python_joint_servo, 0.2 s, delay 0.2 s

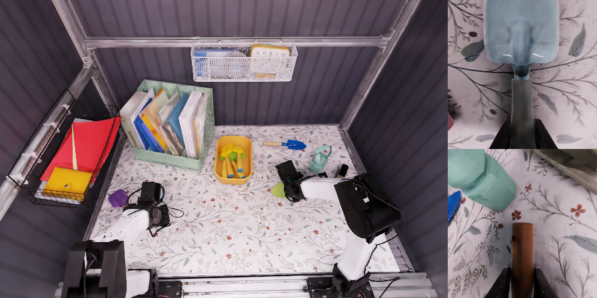R joints 21 107 52 -11 40 89, 385 -269 26, 53 -48 -70, -85 -34 -40, 23. L joints -1 74 31 -28 -7 -14, 248 317 23, 31 10 -94, 25 -97 -2, 23. Camera -111 66 883, 63 -1 -78, -2 -100 -1
right.servo_j([0.375, 1.862, 0.915, -0.195, 0.699, 1.559])
right.gripper.move(0.023)
left.servo_j([-0.016, 1.298, 0.548, -0.484, -0.116, -0.244])
left.gripper.move(0.023)

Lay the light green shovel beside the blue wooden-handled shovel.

right.servo_j([0.375, 1.766, 0.986, -0.411, 0.695, 1.561])
right.gripper.move(0.000)
left.servo_j([-0.013, 1.305, 0.547, -0.475, -0.098, -0.240])
left.gripper.move(0.043)
